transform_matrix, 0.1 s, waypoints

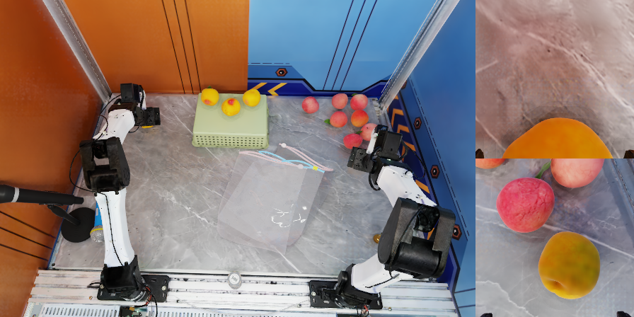R 404 -410 98, 60 -17 -78, -26 -97 0, 77. L 609 382 31, 55 7 -83, 13 -99 0, 87. Camera -99 -11 933, 51 3 -86, 3 -100 -1
right matrix: 0.757 -0.261 0.600 0.404 -0.202 -0.965 -0.165 -0.410 0.622 0.004 -0.783 0.098; gripper: 0.077
left matrix: 0.822 0.128 0.554 0.609 0.106 -0.992 0.071 0.382 0.559 0.001 -0.829 0.031; gripper: 0.087

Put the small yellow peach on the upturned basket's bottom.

right matrix: 0.772 -0.259 0.580 0.400 -0.206 -0.966 -0.157 -0.410 0.601 0.002 -0.799 0.086; gripper: 0.078
left matrix: 0.823 0.125 0.555 0.609 0.107 -0.992 0.064 0.383 0.558 0.007 -0.829 0.032
